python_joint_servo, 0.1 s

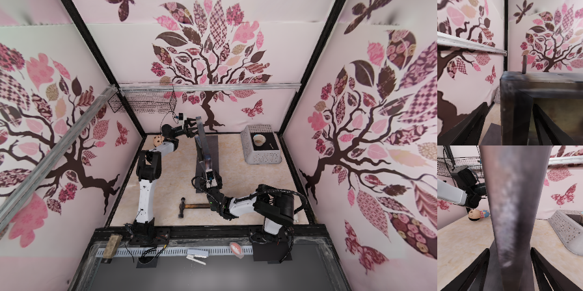R joints 70 94 33 56 57 3, 259 -4 193, 98 21 -5, 21 -98 2, 67. L joints -9 140 107 64 66 -30, 549 64 286, 20 -96 20, -98 -21 1, 74. Camera -139 -58 899, 65 0 -76, -2 -100 -1
right.servo_j([1.220, 1.645, 0.584, 0.974, 1.003, 0.053])
right.gripper.move(0.067)
left.servo_j([-0.154, 2.450, 1.864, 1.124, 1.154, -0.522])
left.gripper.move(0.074)

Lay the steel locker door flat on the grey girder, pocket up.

right.gripper.move(0.066)
left.servo_j([-0.154, 2.451, 1.864, 1.123, 1.153, -0.521])
left.gripper.move(0.073)
